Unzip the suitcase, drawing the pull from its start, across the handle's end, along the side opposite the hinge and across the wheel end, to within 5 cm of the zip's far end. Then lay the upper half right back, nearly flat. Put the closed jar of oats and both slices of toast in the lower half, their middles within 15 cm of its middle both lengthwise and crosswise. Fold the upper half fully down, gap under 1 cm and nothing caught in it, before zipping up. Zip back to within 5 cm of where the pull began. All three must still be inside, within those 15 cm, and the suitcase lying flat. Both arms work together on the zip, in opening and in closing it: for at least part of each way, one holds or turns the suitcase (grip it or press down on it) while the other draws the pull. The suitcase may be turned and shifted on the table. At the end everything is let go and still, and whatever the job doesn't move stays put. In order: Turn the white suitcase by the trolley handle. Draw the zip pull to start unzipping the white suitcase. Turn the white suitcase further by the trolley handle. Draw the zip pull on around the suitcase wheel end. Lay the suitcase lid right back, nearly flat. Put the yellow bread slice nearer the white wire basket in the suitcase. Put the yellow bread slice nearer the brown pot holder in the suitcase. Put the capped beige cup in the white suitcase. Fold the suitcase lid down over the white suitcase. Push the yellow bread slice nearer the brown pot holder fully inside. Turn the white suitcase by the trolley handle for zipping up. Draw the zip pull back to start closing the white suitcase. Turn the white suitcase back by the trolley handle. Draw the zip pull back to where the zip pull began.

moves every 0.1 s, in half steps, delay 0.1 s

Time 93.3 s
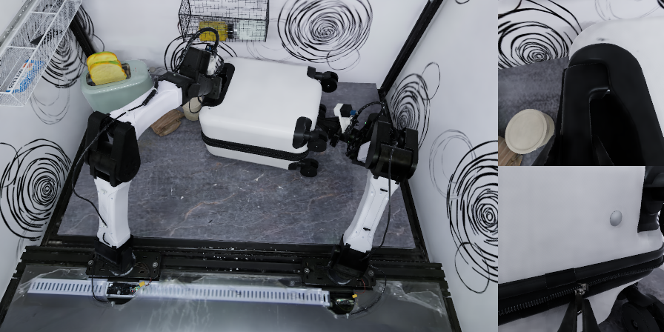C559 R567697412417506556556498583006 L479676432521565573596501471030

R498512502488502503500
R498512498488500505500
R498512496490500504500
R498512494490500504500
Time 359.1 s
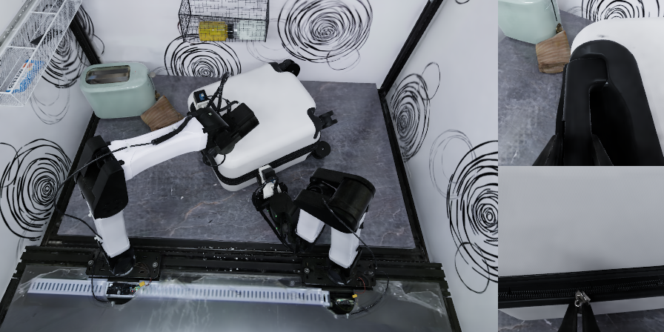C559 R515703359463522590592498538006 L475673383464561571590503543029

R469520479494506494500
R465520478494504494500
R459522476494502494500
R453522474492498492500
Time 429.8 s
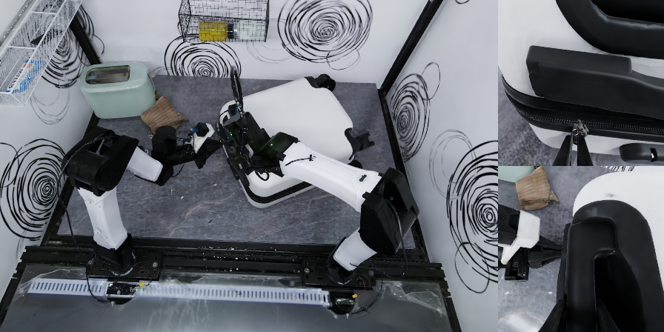C559 R499675370469571564591502541028 L487699387586523545546501411006

R503512486496492492490 L502512490
R503512488496492492490 L502512490
R503512488496492492490 L502512490
R503512488496492494490 L502510490
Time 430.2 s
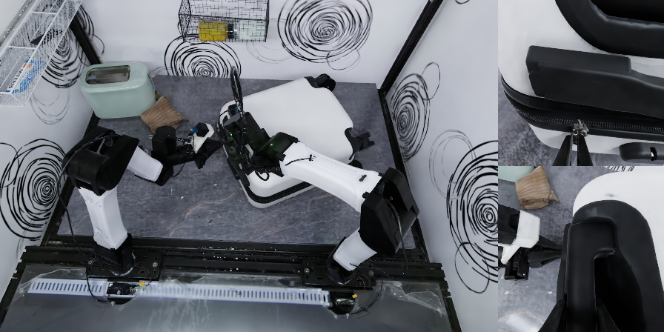C559 R499675370469571564591502541028 L487699387587522545546501411006

R503510488496492494490 L500510492
R503510488496492494490 L500508492
R503512488496492494490 L498508492
R503510488496492494490 L500508492
R503510488496492494490 L498508494
R503510488496492494490 L500506496
R503510488496494494490 L500504498
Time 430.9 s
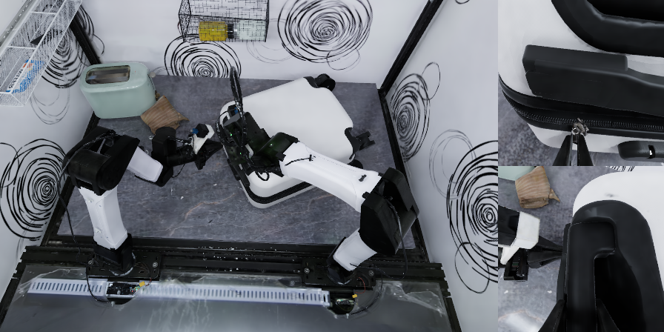C559 R499675370470571564591502542028 L487699387587522544545501411006

R503510488496494494490 L500504498
R504510490496494494490 L498504498
R503510488496494494490
R504510490496494494490
R504508490496494496490
R504508490496494494490
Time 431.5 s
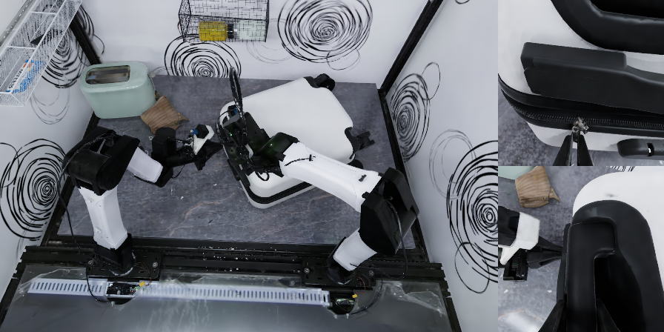C559 R499675370470571563591501542028 L487700386587523544545500411006

R504508490496494494490
R504508490496494496490 L502500502498500500507
R504508490496494496490
R504508490496494496490
R504508490496494496490 L500498502500500500518
R502508490496494496490 L500498502500500500518
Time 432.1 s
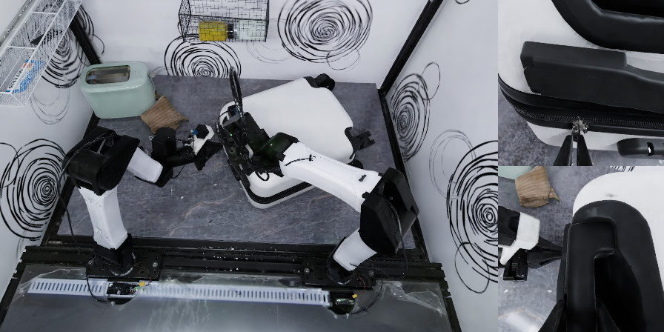C559 R499675370470571563591501542028 L487701386587524543545499411009

R504508490496494496490 L502486506506500498510
R504508490496494496490 L507454518520500493500
R504508490496494496490 L509444522524500491500
R504508490496494496490 L507444522524500491500
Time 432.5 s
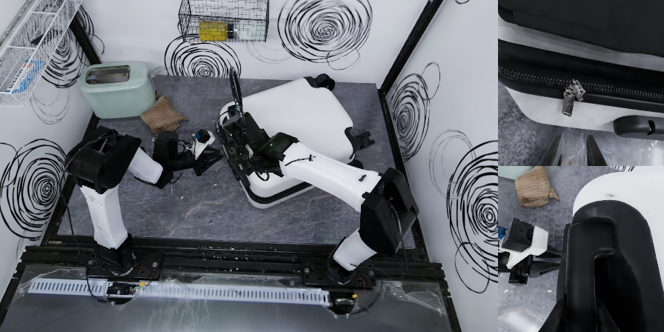C559 R499675370470571563591501542028 L486708383586532541545492411022

R502508492496494496490 L507446522524500491500
R500510496496494496490 L507450518522500493500
R500510498496496496490 L498466508516502493500
R500510500496496496490 L492482500510504496500
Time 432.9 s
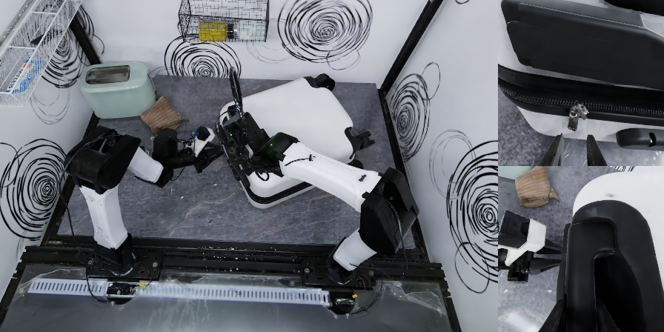C559 R499675370470571563591501542028 L487703385586527542545496411022

R498510502496496496490 L488498495504504498500
R498510504496496496490 L486512493502506500500
R498510506496498496490 L487522489500508502500
R498508506 L489526488498506502500
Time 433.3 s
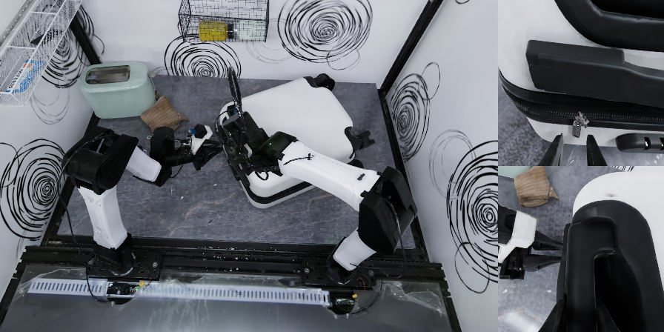C559 R499676370470572563591501542028 L486700386588522542543499410022

R498508504 L491532486496506504500
R500506504 L493538486494506504500
R500506502 L493540488492504504500
R500506502 L492540490492502504500
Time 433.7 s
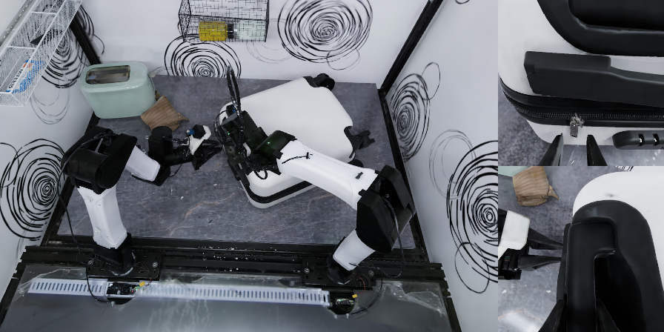C559 R499676371471572563591500542028 L485699385589521540540501408022

R500506502 L494536492492500504500
R500506502 L494532492492500504500
R500506502 L494534492492500504500
R500506502 L494534492492500504500
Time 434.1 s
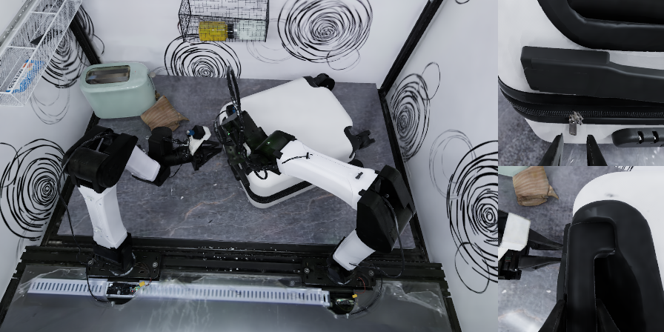C559 R499676371471572563591500542028 L485700385590521539540501408022

R500506502 L494530492492500504500
R500506502 L494520492494500504500
R500506502 L496512494
R500506502 L498508496
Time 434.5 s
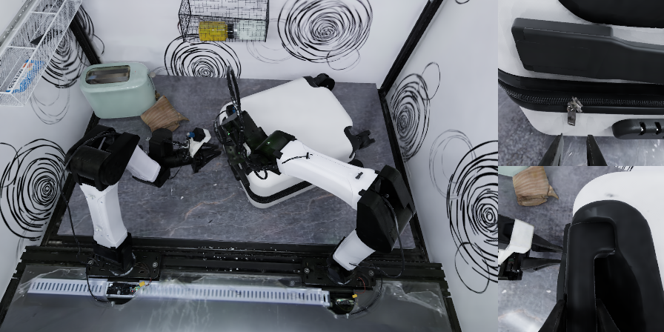C559 R499676371471572563591500542028 L484703384589523538540500408022

R500506502 L500506498
R500506502 L500504498
R500506502
R500506502
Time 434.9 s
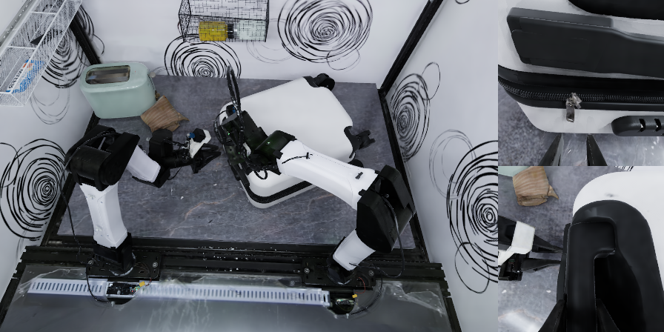C559 R499676371471572563591500542028 L484704384589524538540499408022

R500506502
R500506502
R500506502
R500506502 L502494504504500502500
R500506502 L504490510506500504500
R500506502 L509486514508498506500
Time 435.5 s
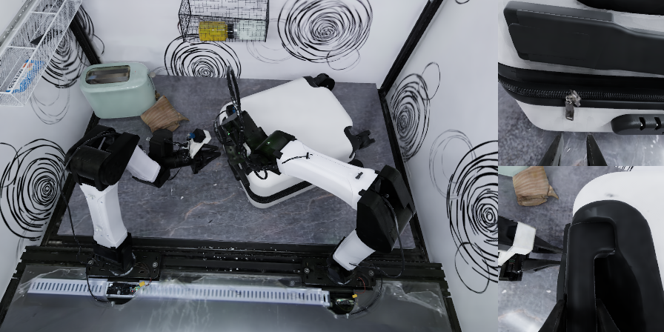C559 R499676371471572563591500542028 L484705384589525538539499408022

R500506502 L513478521510498508500
R500506502 L517474525510496506500
R500506502 L521470527512496503500
R500506502 L521472519510498502500
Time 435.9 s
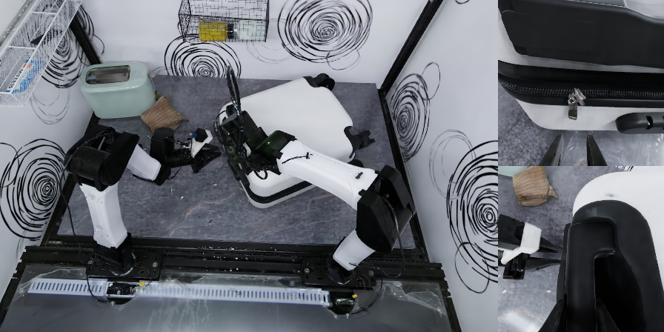C559 R499676371471572563591500542028 L485706385588528538539500408022

R500506502 L519474519510498500500
R500506502 L519474519508496500500
R500506502 L517476519508496500500
R500506502 L515478515508496500500
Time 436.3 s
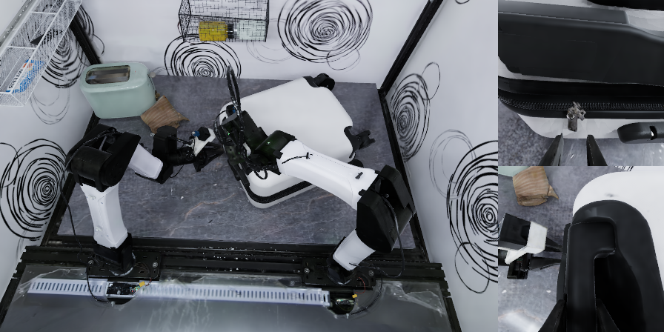C559 R499676371471572563591500542028 L487705386588528538539502408022

R500506502 L511480516506496500495
R500506502 L509480514506496500495
R500506502 L509480514506498500492
R500506502 L509480514506498500492
